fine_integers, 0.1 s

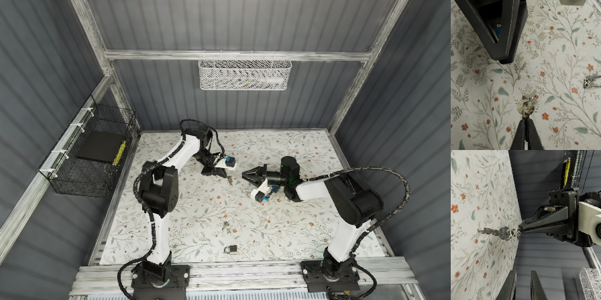R 337 -16 149, 24 96 -14, 12 12 99, 16. L 346 73 143, -17 -60 -78, -93 37 -8, 5. Camera -151 86 890, 65 -2 -76, -3 -100 1
33744,-1614,14934,3792,22688,19862,1615,34623,7268,14292,14074,-21413,5917,464

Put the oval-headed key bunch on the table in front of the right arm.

33778,633,14742,2730,22981,19901,1588,34525,7094,14776,14032,-21323,6079,0
